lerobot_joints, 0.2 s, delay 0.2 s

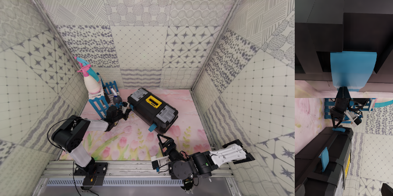R joints 104 20 27 -37 63 -64, 116 -137 222, 78 58 -24, 19 16 97, 93. L joints -22 104 39 42 18 8, 405 84 87, 70 -62 -37, -66 -75 1, 0. Camera -47 -60 802, 64 -1 -77, 0 -100 0
{"right_j1.pos": 104.1, "right_j2.pos": 19.7, "right_j3.pos": 27.0, "right_j4.pos": -36.7, "right_j5.pos": 63.3, "right_j6.pos": -64.1, "right_grip.pos": 100, "left_j1.pos": -22.1, "left_j2.pos": 103.8, "left_j3.pos": 39.1, "left_j4.pos": 42.2, "left_j5.pos": 17.6, "left_j6.pos": 8.0, "left_grip.pos": 0}

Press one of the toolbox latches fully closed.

{"right_j1.pos": 104.3, "right_j2.pos": 19.5, "right_j3.pos": 28.2, "right_j4.pos": -38.5, "right_j5.pos": 63.9, "right_j6.pos": -62.7, "right_grip.pos": 100, "left_j1.pos": -21.6, "left_j2.pos": 100.0, "left_j3.pos": 34.6, "left_j4.pos": 46.2, "left_j5.pos": 18.8, "left_j6.pos": 7.6, "left_grip.pos": 0}
